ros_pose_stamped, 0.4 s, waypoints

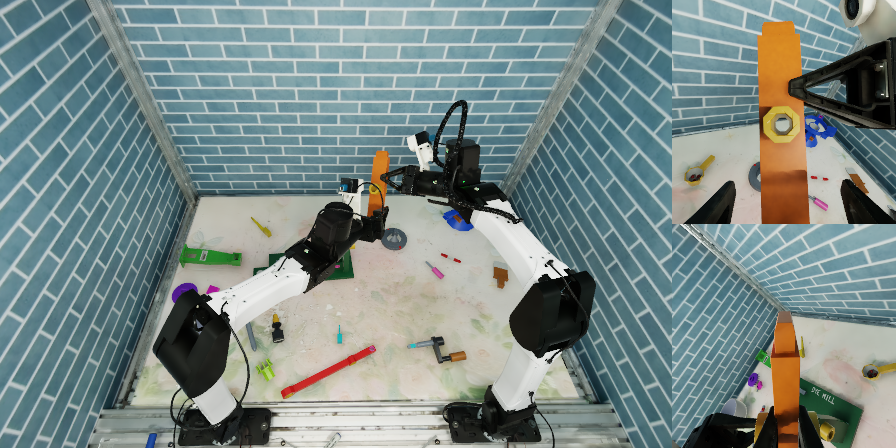R 479 -72 347, 50 82 -30, 53 -55 -64, 14. L 412 -32 308, 81 -55 -19, -48 -81 32, 75. Camera -126 62 903, 64 -1 -77, -1 -100 1
right_pose: {position: {x: 0.4789, y: -0.0725, z: 0.3470}, orientation: {x: -0.796, y: -0.117, z: -0.378, w: 0.457}}
right_gripper: {position: 0.0139}
left_pose: {position: {x: 0.4124, y: -0.0322, z: 0.3076}, orientation: {x: 0.766, y: -0.102, z: 0.566, w: 0.287}}
left_gripper: {position: 0.0752}

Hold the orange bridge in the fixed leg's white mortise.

right_gripper: {position: 0.0000}
left_pose: {position: {x: 0.4459, y: -0.0498, z: 0.3046}, orientation: {x: 0.771, y: -0.089, z: 0.562, w: 0.287}}
left_gripper: {position: 0.0740}
